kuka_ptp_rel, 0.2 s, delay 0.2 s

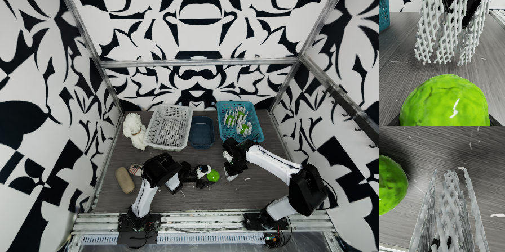R joints 32 87 62 -65 -2 15, 212 -164 86, -3 3 -100, 30 -95 -3, 9. L joints -44 124 32 77 36 9, 220 -61 25, 12 -96 -25, -99 -13 1, 67. Camera -127 63 907, 63 0 -78, -1 -100 0

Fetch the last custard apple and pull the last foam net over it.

R: PTP_REL {A1 -0.20, A2 0.83, A3 0.12, A4 0.82, A5 -0.01, A6 -0.20}
R: GRIP(9.9)
L: GRIP(58.3)
